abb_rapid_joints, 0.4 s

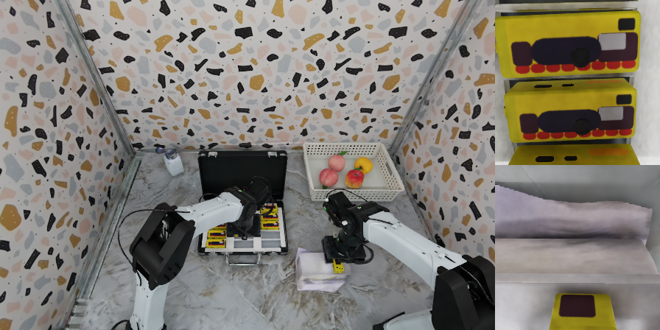R joints 22 83 55 -63 -1 20, 215 -216 84, 0 1 -100, 3 -100 -1, 59. L joints -40 115 82 -49 -8 -40, 326 61 42, 21 0 -98, 1 -100 0, 60. Camera -126 47 873, 67 0 -74, 1 -100 0
T_ROB_R: MoveAbsJ [21.7,82.5,55.3,-62.5,-1.1,20.4], vmax, fine, tool0;
T_ROB_R: g_MoveTo 59.0;
T_ROB_L: MoveAbsJ [-40.1,114.7,82.3,-48.9,-7.8,-39.6], vmax, fine, tool0;
T_ROB_L: g_MoveTo 59.8;

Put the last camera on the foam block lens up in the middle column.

T_ROB_R: MoveAbsJ [21.7,82.6,54.9,-62.4,-0.8,20.8], vmax, fine, tool0;
T_ROB_R: g_MoveTo 15.0;
T_ROB_L: MoveAbsJ [-40.1,115.1,81.9,-48.7,-7.8,-39.5], vmax, fine, tool0;
T_ROB_L: g_MoveTo 47.1;
